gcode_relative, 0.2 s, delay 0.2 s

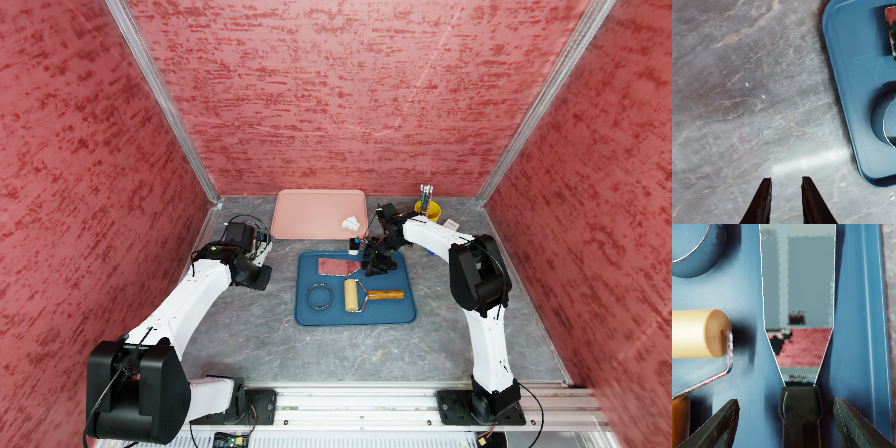R 391 -51 37, -7 48 -87, 100 2 -7, 65. L 296 271 118, 31 -9 -95, -27 -96 0, 20. Camera -52 59 797, 63 -1 -77, 0 -100 1

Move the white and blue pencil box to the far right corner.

T1 G91 G1 X0.7 Y-12.6 Z2.0 A0.8 B-1.5 C-8.1 S66.5
T2 G91 G1 X0.0 Y0.0 Z0.0 A0.0 B0.0 C0.0 S19.5
